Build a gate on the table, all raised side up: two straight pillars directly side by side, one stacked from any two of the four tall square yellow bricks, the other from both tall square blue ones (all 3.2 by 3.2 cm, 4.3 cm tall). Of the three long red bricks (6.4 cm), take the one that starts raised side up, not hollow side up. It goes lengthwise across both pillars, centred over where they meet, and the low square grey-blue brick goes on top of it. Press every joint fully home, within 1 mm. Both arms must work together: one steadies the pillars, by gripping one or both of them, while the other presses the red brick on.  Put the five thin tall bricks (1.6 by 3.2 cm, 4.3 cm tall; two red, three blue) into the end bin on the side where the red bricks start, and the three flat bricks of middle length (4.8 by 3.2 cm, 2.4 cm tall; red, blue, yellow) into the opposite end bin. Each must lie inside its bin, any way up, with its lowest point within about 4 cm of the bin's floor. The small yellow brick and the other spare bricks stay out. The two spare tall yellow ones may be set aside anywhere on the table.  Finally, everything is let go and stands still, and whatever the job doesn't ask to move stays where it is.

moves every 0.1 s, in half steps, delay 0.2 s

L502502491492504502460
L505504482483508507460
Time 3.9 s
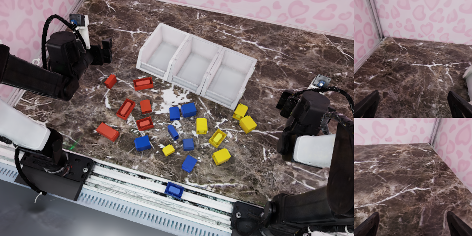C564 R600661342552540575584489448091 L437653393516532593599495485091

L509504468472512513460
L511502461465518515480
L514510456458522519489
L513522448452524521500
L513534440446524523500
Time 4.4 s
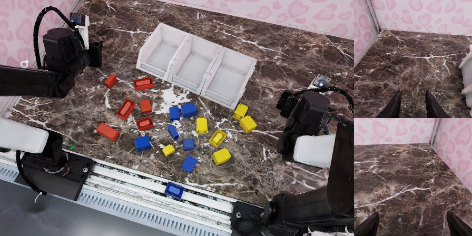C564 R600661342552540575584489448091 L438652389519543588598497481032

L512536436445524525500
L512530436447524524500
L513524433446526523500
L515520431448528522500
L514518429448528522500
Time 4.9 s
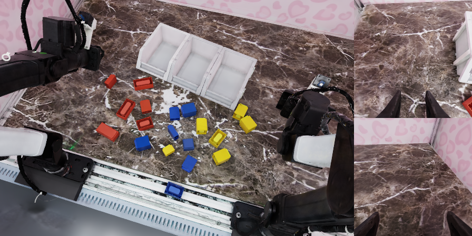C564 R600661342552540575584489448091 L439656381521569569595501470032

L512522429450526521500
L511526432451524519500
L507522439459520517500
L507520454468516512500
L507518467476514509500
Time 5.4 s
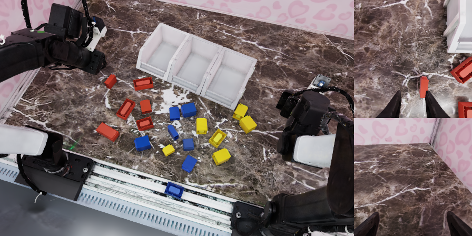C564 R600661342552540575584489448091 L441658371521587545590501457032

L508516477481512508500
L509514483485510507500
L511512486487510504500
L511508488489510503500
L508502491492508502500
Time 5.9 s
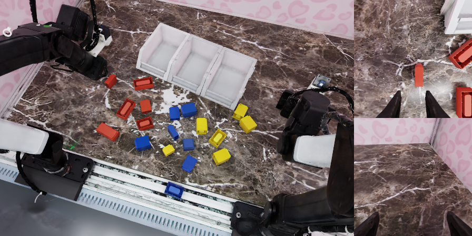C564 R600661342552540575584489448091 L442662366518593532588500452032

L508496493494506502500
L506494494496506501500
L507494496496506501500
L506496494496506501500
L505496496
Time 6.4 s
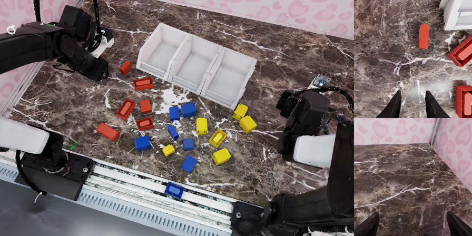C564 R600661342552540575584489448091 L442663366517594530587499451032

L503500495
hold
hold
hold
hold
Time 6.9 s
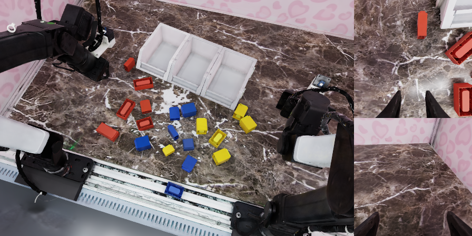C564 R600661342552540575584489448091 L443663365518594528586499449032

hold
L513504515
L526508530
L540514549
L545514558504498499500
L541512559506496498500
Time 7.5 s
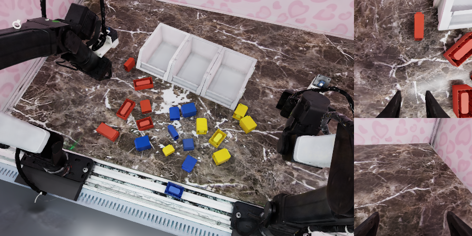C564 R600661342552540575584489448091 L446665367518595525584498447032

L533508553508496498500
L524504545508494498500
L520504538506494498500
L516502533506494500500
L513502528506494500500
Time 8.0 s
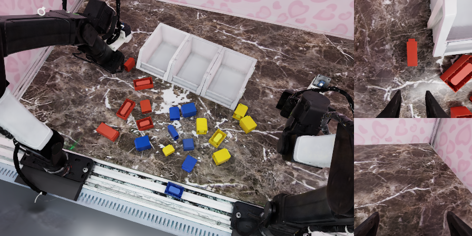C564 R600661342552540575584489448091 L453667375519595524583498445032

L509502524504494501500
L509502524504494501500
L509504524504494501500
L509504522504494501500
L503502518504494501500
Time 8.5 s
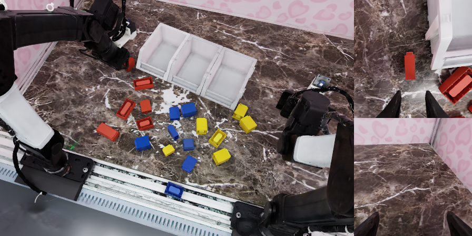C564 R600661342552540575584489448091 L457668379520595525583497444032

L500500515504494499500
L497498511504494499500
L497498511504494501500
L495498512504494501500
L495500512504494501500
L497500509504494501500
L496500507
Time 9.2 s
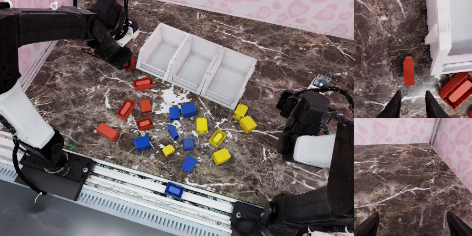C564 R600661342552540575584489448091 L458668380520595525583497445032

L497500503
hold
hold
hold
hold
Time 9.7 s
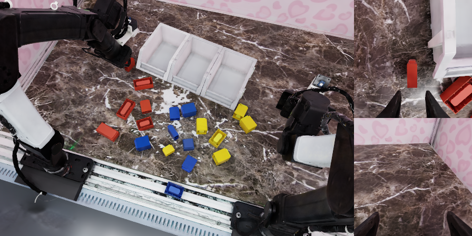C564 R600661342552540575584489448091 L458668381519594528585499447032

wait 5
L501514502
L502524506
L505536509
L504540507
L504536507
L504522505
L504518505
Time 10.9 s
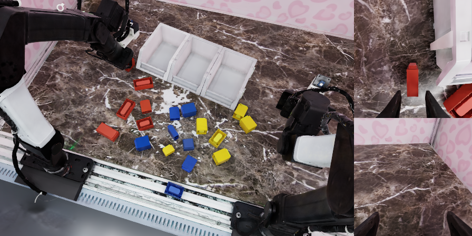C564 R600661342552540575584489448091 L458673383518595527585499447032

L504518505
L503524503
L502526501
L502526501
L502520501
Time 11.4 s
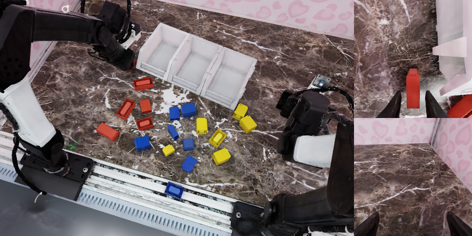C564 R600661342552540575584489448091 L459676384519594528585499447032

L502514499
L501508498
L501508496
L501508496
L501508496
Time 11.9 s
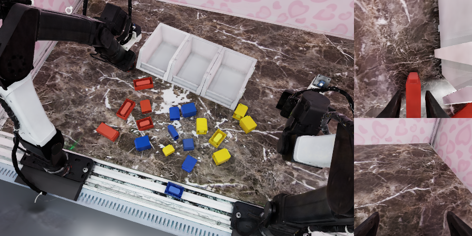C564 R600661342552540575584489448091 L459677385519594528585499447032

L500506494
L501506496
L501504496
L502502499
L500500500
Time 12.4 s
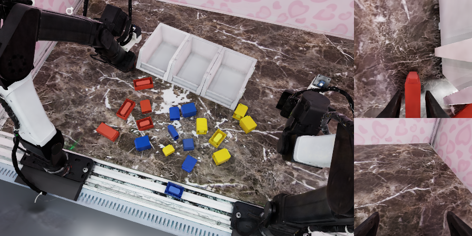C564 R600661342552540575584489448091 L459678384519594527585499447032

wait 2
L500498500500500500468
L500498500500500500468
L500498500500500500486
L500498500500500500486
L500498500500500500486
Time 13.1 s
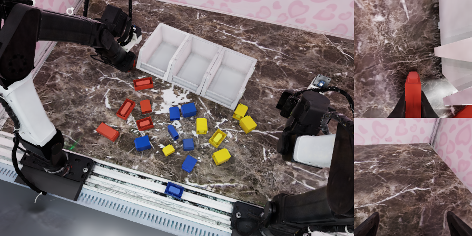C564 R600661342552540575584489448091 L459679384519594527585499447015

L497484497
L496470495
L498440494
L501408498
L517372516501500498490
L531352526
L542354527498498501490
L546364520492496502490
